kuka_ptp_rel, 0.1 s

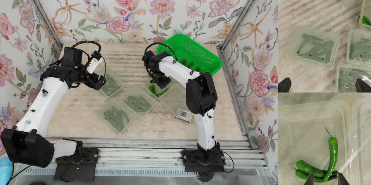R joints 33 124 104 -70 18 84, 379 -119 87, 17 -26 -95, -79 -61 3, 33. L joints -9 74 69 -51 15 19, 318 211 230, 51 -33 -80, -55 -84 -1, 90. Camera -148 13 885, 51 0 -86, 1 -100 1

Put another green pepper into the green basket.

R: PTP_REL {A1 0.28, A2 0.26, A3 0.01, A4 -0.06, A5 -0.16, A6 0.62}
R: GRIP(34.1)
L: GRIP(89.9)
